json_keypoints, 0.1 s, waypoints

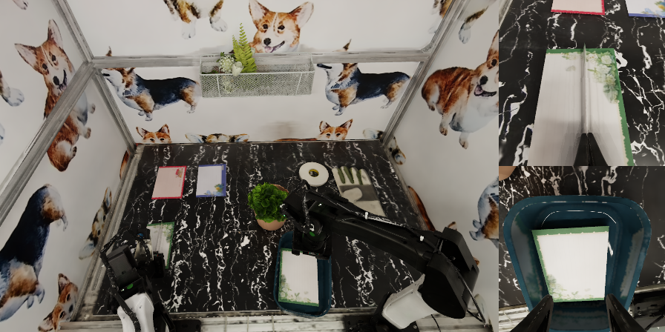R 182 -108 121, -1 -1 -100, -19 -98 1, 54. L 217 364 54, 73 1 -69, 4 -100 4, 2. Camera -121 66 894, 64 -1 -77, -2 -100 -1
{"right": {"points": [183.3, -107.5, 240.6, 189.6, -72.2, 120.3, 175.4, -144.7, 121.0]}, "left": {"points": [129.5, 363.1, 136.1, 217.2, 352.6, 54.2, 216.3, 374.9, 53.4]}}

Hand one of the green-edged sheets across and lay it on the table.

{"right": {"points": [183.9, -106.7, 240.1, 190.3, -71.4, 119.8, 175.6, -143.6, 120.4]}, "left": {"points": [133.6, 365.3, 142.4, 224.6, 356.6, 64.0, 224.3, 376.6, 63.9]}}
